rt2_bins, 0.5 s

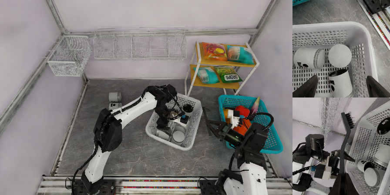R 233 -238 231, 70 71 -13, 15 -32 -94, 8. L 253 -83 150, -26 -47 -84, -87 49 0, 78. Camera -120 39 852, 63 2 -78, 1 -100 -2

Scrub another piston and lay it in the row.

0 128 128 128 128 128 128 255 122 118 124 119 136 119 40
